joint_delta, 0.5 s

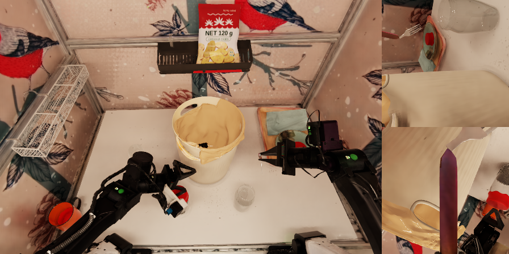R joints 5 59 65 -56 -41 106, 239 -172 286, 41 70 -59, -87 12 -47, 12. L joints -29 53 34 -13 39 105, 200 73 209, 26 -87 -43, -24 38 -90, 93. Camera -125 50 876, 64 1 -77, -1 -100 -2

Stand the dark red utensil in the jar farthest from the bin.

R521450457503395533488 L579498464581661453501
